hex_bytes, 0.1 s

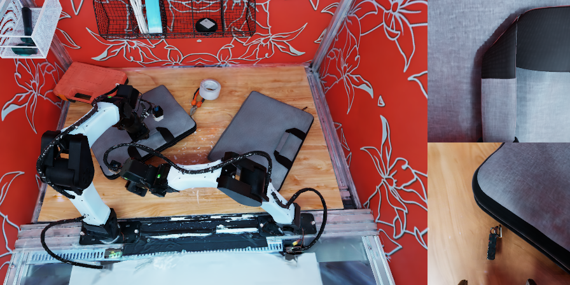R -281 861 318, -63 72 30, 33 -10 94, 40. L -258 852 492, 19 97 15, 58 1 -81, 18. Camera 916, 1 88 48, 100 -1 0

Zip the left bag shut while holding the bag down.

8008008008008008009358057FC7FF800800800FFF
